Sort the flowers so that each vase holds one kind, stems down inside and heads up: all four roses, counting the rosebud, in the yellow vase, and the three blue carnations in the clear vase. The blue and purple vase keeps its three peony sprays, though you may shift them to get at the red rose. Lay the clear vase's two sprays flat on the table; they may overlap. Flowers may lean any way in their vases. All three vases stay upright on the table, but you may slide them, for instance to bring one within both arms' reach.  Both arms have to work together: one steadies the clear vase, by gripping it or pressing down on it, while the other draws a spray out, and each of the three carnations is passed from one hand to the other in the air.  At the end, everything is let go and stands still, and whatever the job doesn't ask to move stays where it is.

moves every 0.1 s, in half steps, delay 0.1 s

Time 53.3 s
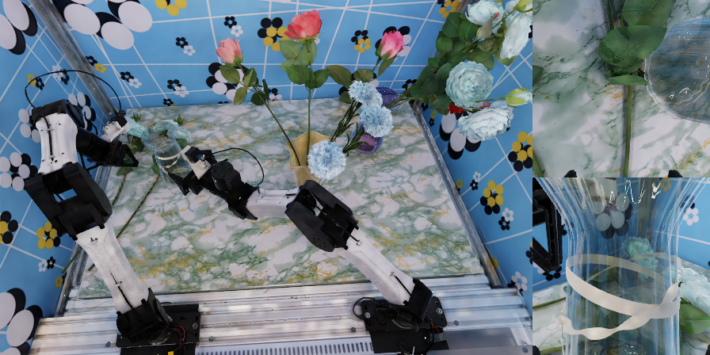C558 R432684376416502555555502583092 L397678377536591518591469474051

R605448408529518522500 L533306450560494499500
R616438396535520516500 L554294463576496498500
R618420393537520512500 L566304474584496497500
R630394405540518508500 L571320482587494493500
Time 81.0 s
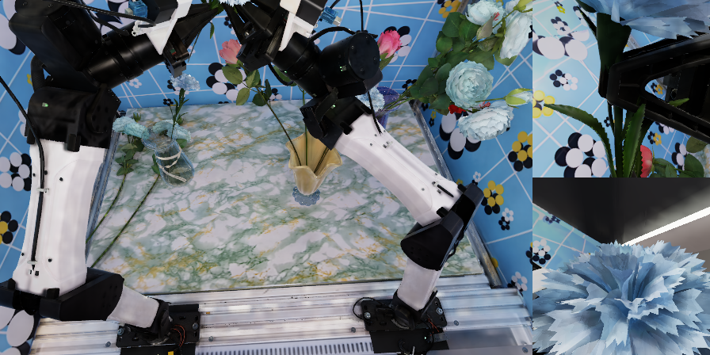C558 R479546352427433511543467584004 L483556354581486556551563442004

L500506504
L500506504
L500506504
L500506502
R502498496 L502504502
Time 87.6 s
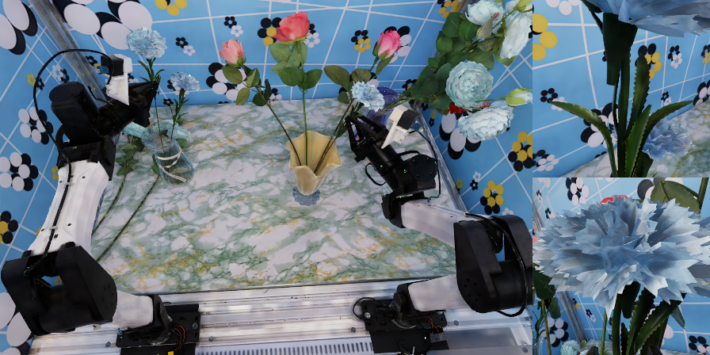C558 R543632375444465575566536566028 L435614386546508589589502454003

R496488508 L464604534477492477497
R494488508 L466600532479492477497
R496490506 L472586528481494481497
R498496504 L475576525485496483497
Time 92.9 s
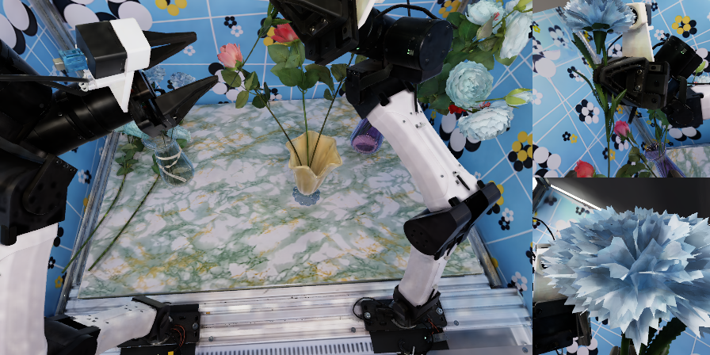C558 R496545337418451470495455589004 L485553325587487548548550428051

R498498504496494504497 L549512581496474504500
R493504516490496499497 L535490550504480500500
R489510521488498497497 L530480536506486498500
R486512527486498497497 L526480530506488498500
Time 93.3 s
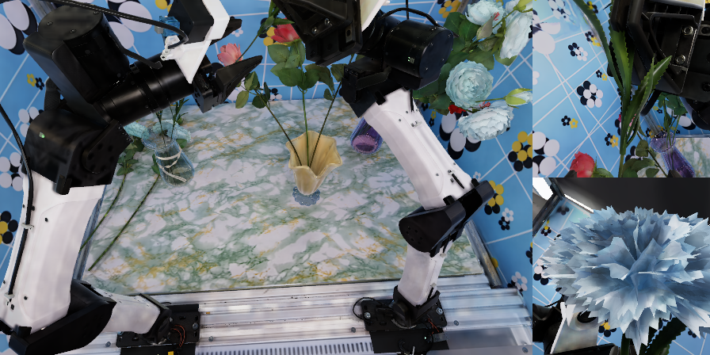C558 R497542334421449465494450586004 L496557338583493556552548429051

R486514527486498497497 L522488527504490500500
R487512525486500497497 L511498519502492500500
R491508520488500497497 L503498510502494500500
R495504512492500500497 L498496504
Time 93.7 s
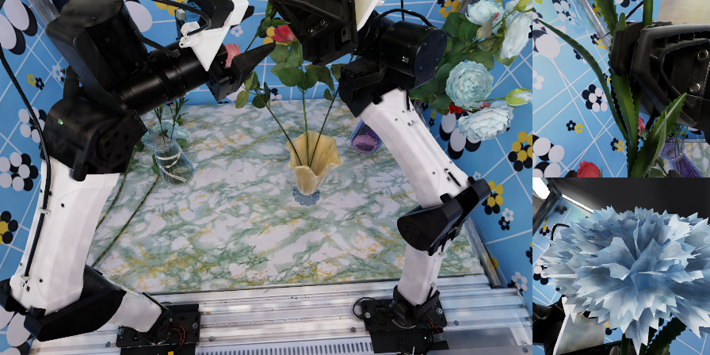C558 R496544336421449467493453588004 L500555342582492557553549431051

R498500506 L498496502
R498500504 L500496502
L500496502
L500496502
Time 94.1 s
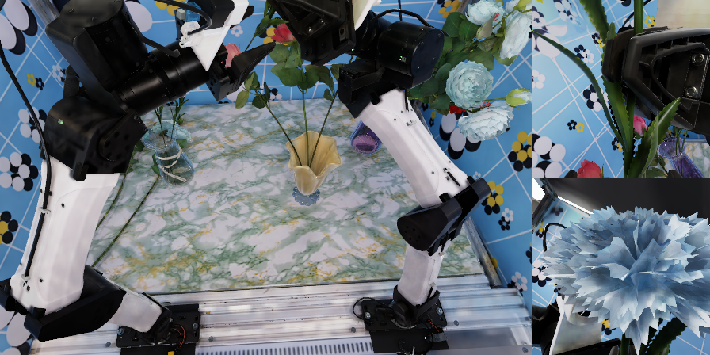C558 R495544337421448468493455589004 L500555342581492558554549432051

hold
hold
hold
hold
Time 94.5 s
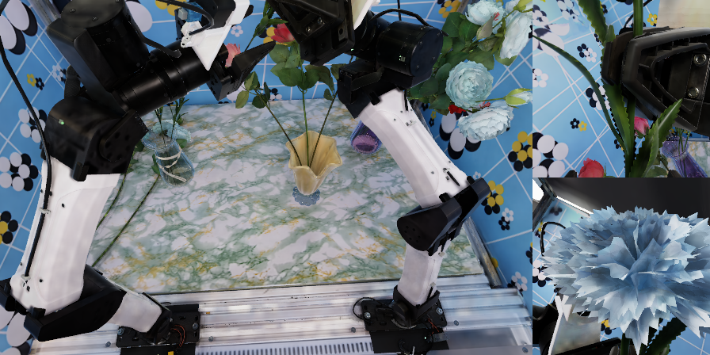C558 R495544337421448468493456590004 L500555342580492559555550433051

hold
hold
hold
hold
L504502498500500500460
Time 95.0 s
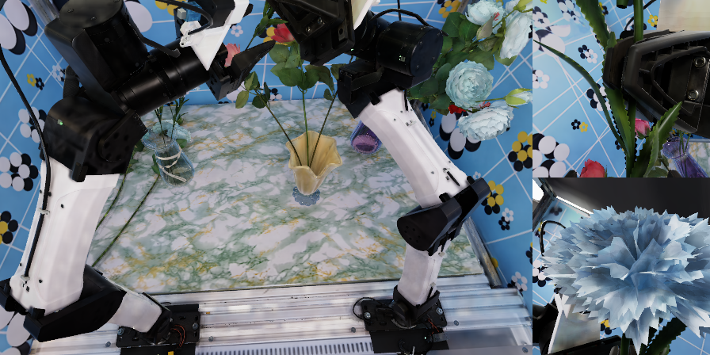C558 R495544337421448468493456590004 L500555342580491559555550433051

L506504496500500500460
L504504496500500500467
L502504500500498500488
L500506502
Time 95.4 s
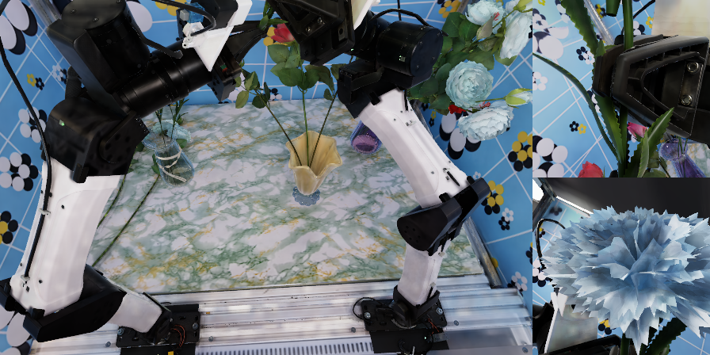C558 R495544337421448468493456590004 L500555341581491558554550433004

L498506502
L500506502
L498506502
L498506502
L498506504
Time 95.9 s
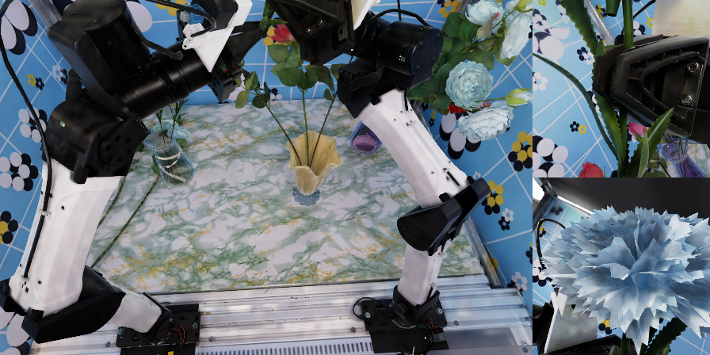C558 R495544337421448468493456589004 L500555341581490559555550433003

L500504504
L500504504
L500504504
L500504502
L500504502
L500504502
L500504504
R502500500500500500525 L500504502
R502500500500500500525 L500504502
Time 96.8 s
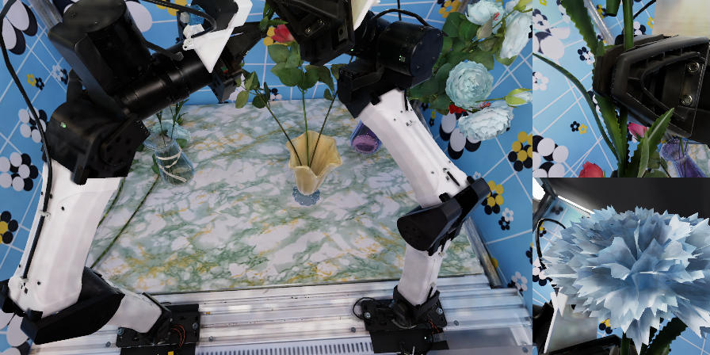C558 R495544337421448468493456589007 L500555341580490559555550433003

R502500500500500500518
hold
L502500496
L502498496
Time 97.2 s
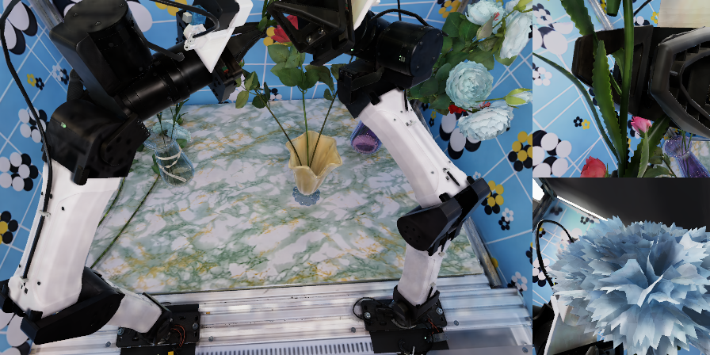C558 R495544337421448468493456589028 L500556342579491561556550434003

R514510505 L502498496
R527518512 L502498496
R555536519 L492504502500500498497
R583542517 L479510509498496496497
R603550512500506502500 L447520523499486490497
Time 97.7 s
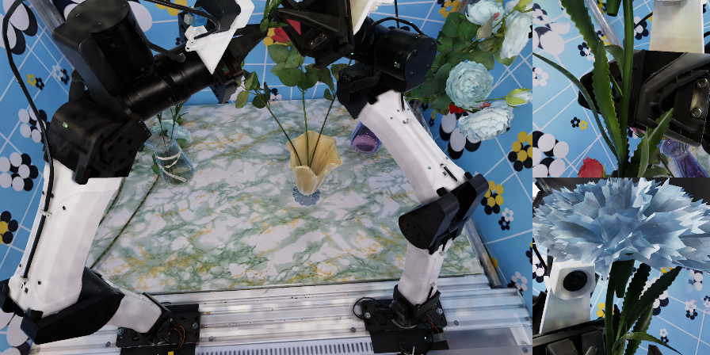C558 R498550343420447471494460591028 L500558343579493560555549433003

R612552498498514504500 L416512527503478482497
R605550486489522509500 L384508531507470474497
R595538479487530517500 L370498533512468467497
R583540487478538529500 L366502536514466465497
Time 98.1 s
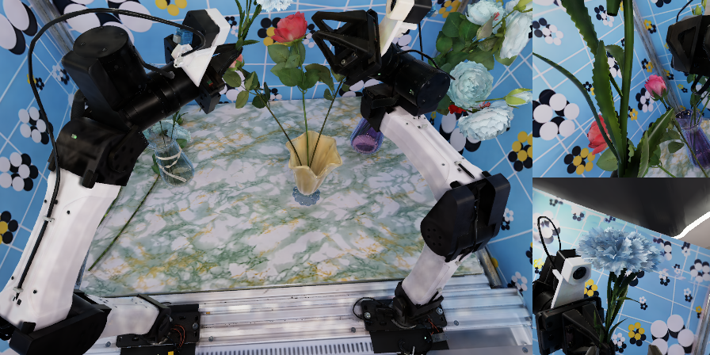C558 R513565353417445488504473596028 L488569352570496571566543438003

R576546502474546535500 L369506541514466465497
R573556520468554540500 L375514541514466467497
R572560532463558544500 L377516541514468467497
R572562538461562546500 L390514534514470469497
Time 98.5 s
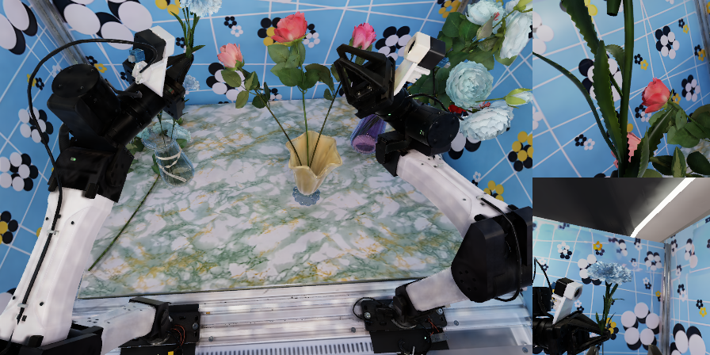C558 R524577355426435518527496596028 L466580362551489585583533454003

R574564538461564548500 L398508528514472471497
R576564536461564548500 L421498516515478475497
R584566537463566548500 L431492508515480477497
R594570537463568548500 L452482501515484483498
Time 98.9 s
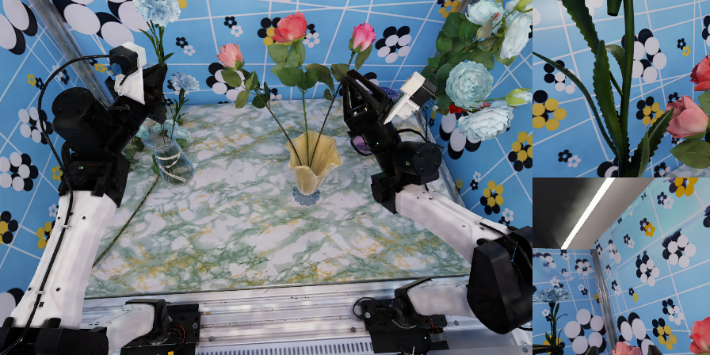C558 R531591363447433552548526584028 L452588369539486591591523465003

R600572536465570546500 L464476496513486487498
R610578534467572546500 L476468493513490491498
R616582535469572546500 L482470491512492493498
R626592539471574544500 L484476491510494495498
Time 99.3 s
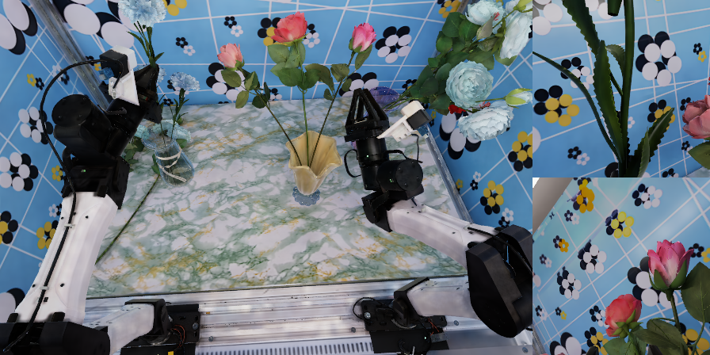C558 R545609373488444582564558550028 L447589371533482593594518471003

R634596538474574541500 L486478491508494496498
R644590532478572537500 L486480491508494496498
R653584527484570535500 L488480491506494496498
R651572521488562531500 L490480491506496496498
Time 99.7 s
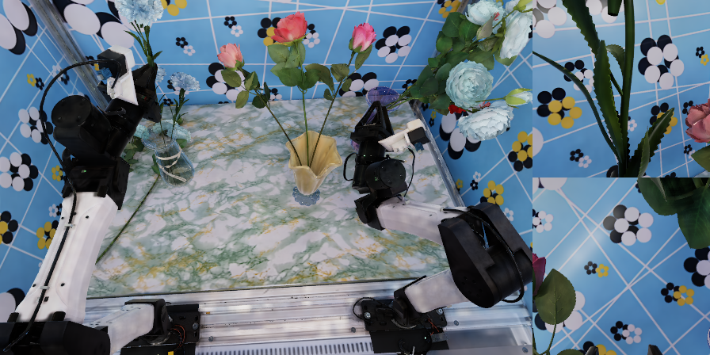C558 R565629383529463588566575509028 L446589371532480593594518472003

R637560518492556528500 L492484492
R609538512499542522500 L496490494
R585522515503532516500 L498494496
R555506511505520512500
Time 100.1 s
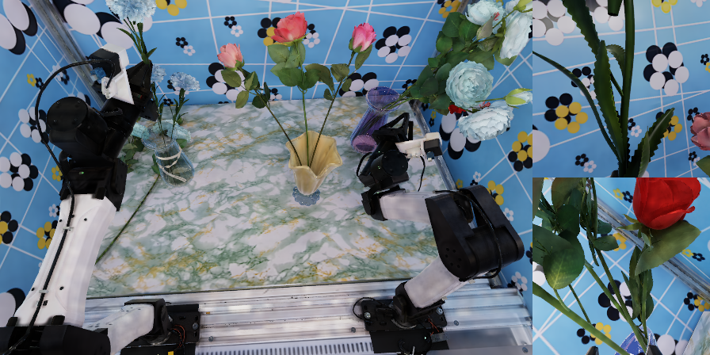C558 R588643386559478577556581481028 L445586370530477593595517474003

R535496510508512508500
R516484507510504505500
R506478508512498503500
R500476508512496501500
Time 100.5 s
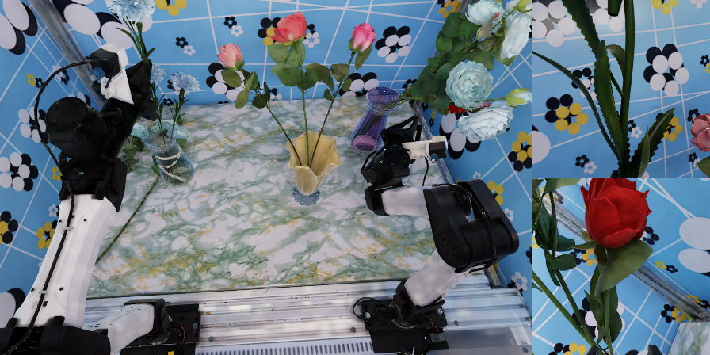C558 R595647387567481572551582474028 L445586370530477593595517474003

R498474508512496501500
R498474508512496501500
R498472506512496501500
R498474504512494501500
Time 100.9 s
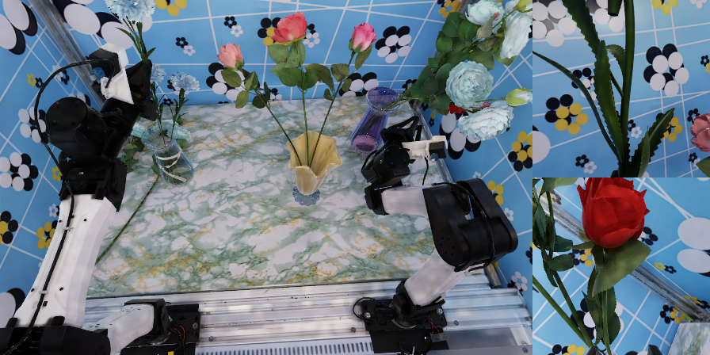C558 R595646387568481571550582474028 L445586370530477593595517474003

R496480504508494500500
R496486502506496500500
R496490502
R498492500
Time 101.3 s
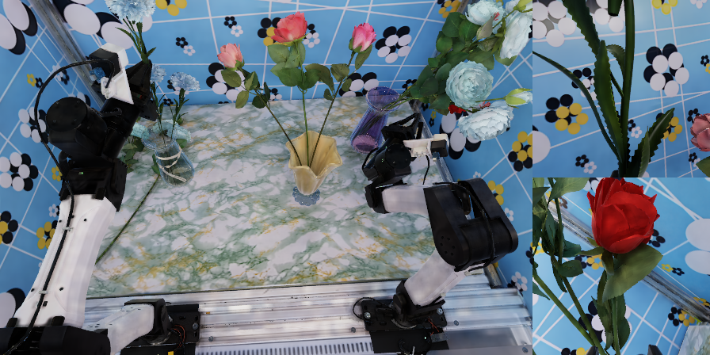C558 R595644388567479572551583477028 L445586370530477593595517474003

R498496500
hold
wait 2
R511492513 L488516507498498498498
R524486527 L475534517496494496498
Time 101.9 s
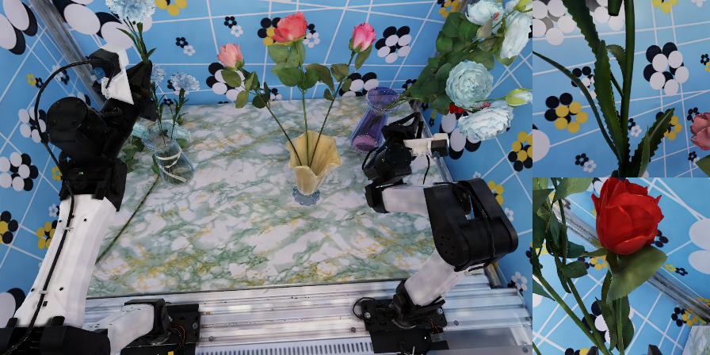C558 R595643388566478572551584479028 L445587370529477593595517474003

R539484546 L458560526493490490498
R549492559 L450576533491488485498
R541506558490496497500 L448582537489486481498
R531520556486496497500 L448582537489486477498
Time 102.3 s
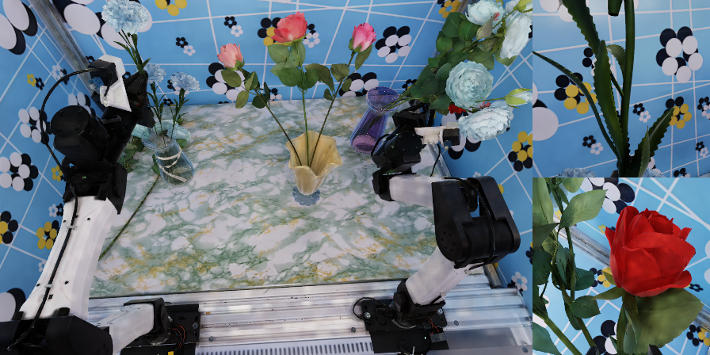C558 R602636393568475569549585483028 L438596373524482595597511478003

R518524543486494497500 L448582533487484473498
R512524535488496497500 L448580529490482471498
R507524522488496499500 L450582527488482471498
R501524516490498499500 L452584527488482469498
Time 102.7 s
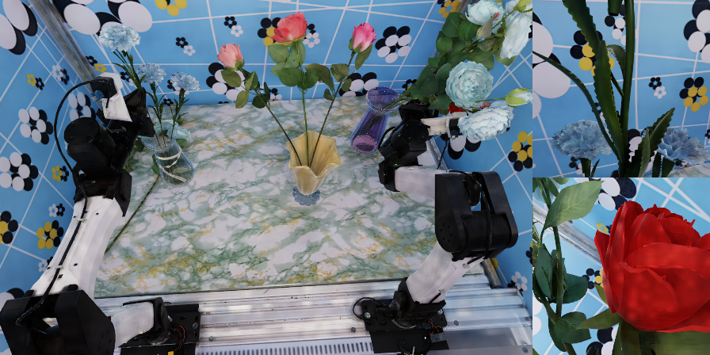C558 R606636399567476570550584482028 L431610378515489598599498485003

R499524512490498499500 L452586527488480469498
R499520510492500500500 L452588527490480467498
R500520508492500500500 L456586528492480469498
R502520508494500500500 L458580528494480472498
